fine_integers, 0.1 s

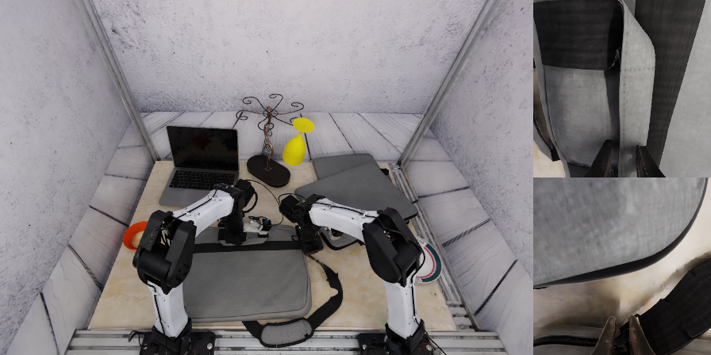R 291 -93 35, 2 -17 -99, -98 -21 2, 10. L 306 155 64, -1 -5 -100, -99 -11 2, 18. Camera -128 63 876, 66 0 -75, 0 -100 1
29138,-9262,3524,23487,-18912,1837,976,30557,15498,6440,23086,-20595,380,1810

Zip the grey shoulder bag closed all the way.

28459,-9370,3928,23495,-18893,1581,0,30562,15511,6439,23088,-20597,379,528
